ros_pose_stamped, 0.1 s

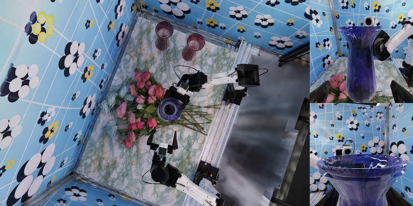R 351 -11 370, 17 91 38, 98 -17 -2, 68. L 336 96 343, 16 -99 1, -99 -16 0, 93. Camera 405 40 1210, 2 -6 -100, -93 -36 0
right_pose: {position: {x: 0.3515, y: -0.0111, z: 0.3700}, orientation: {x: -0.433, y: -0.353, z: -0.632, w: 0.537}}
right_gripper: {position: 0.0679}
left_pose: {position: {x: 0.3357, y: 0.0960, z: 0.3429}, orientation: {x: 0.536, y: -0.457, z: 0.540, w: 0.461}}
left_gripper: {position: 0.0928}

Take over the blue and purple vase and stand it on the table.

right_gripper: {position: 0.0579}
left_pose: {position: {x: 0.3496, y: 0.0720, z: 0.3389}, orientation: {x: 0.509, y: -0.490, z: 0.504, w: 0.496}}
